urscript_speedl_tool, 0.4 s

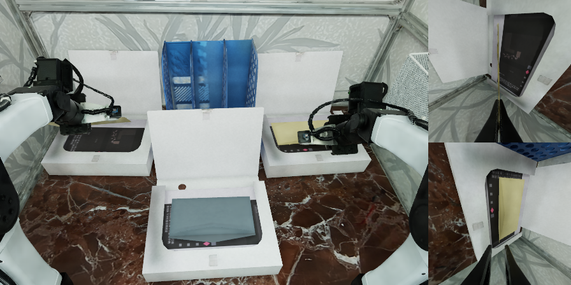R 328 560 543, -5 80 60, -6 -60 80, 22. L -362 521 576, -13 77 63, 11 64 -76, 1. Camera 707, 1 73 68, 100 -1 0

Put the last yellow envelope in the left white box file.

speedl(in_tool([0.000, 0.000, 0.000, 0.00, 0.00, 0.00]), a=5) # right
rq_move(196) # right
speedl(in_tool([0.007, -0.033, 0.030, -0.01, 0.12, 0.12]), a=5) # left
rq_move(255) # left
